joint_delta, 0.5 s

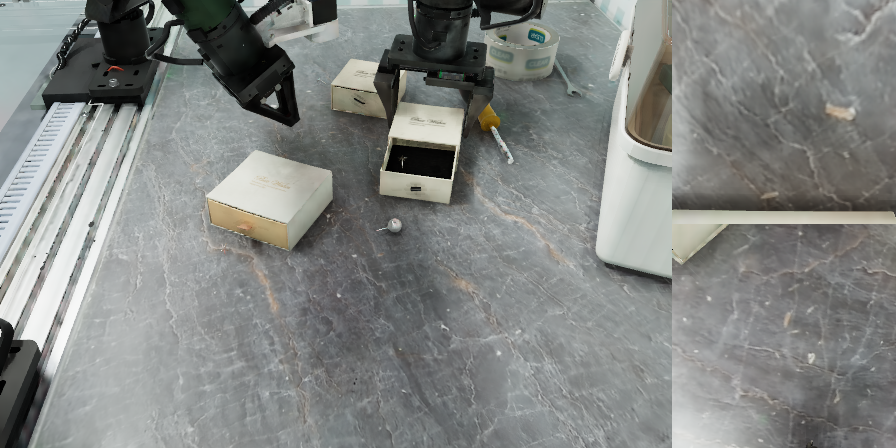R joints 69 117 79 -31 19 37, 219 98 42, 43 19 -88, 45 -89 3, 10. L joints -28 133 106 -64 1 -101, 389 100 23, -2 1 -100, 96 -28 -2, 79. Camera 247 -517 388, 4 77 -64, 100 -6 -1

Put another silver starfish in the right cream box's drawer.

R372387407589372237490 L500500500500500500498
